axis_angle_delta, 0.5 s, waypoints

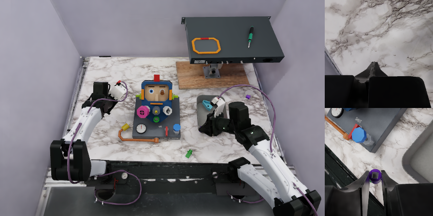R 184 -151 164, 47 67 -57, 59 -72 -37, 19. L 333 313 112, 63 -3 -78, -52 -76 -39, 0. Camera -164 42 956, 49 -1 -87, -1 -100 1

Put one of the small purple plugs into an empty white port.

right position: 1.9 4.3 1.8; rotation: 0.05 -0.76 0.65 31.3; gripper: 0.6
left position: 0.0 0.0 0.0; rotation: 0.06 0.41 -0.91 0.1
